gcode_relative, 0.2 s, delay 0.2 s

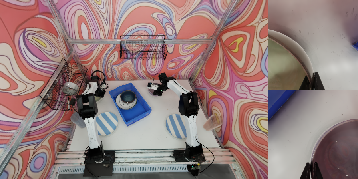R 493 -123 75, 18 39 -91, 93 -36 3, 5. L 487 371 54, 22 1 -98, -26 -96 -7, 8. Camera -128 66 890, 64 0 -77, -1 -100 -1

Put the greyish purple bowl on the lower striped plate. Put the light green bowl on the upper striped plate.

T1 G91 G1 X1.5 Y0.5 Z4.5 A0.0 B-0.6 C0.1 S0.0
T2 G91 G1 X1.4 Y1.3 Z4.2 A0.5 B-0.4 C0.2 S0.0
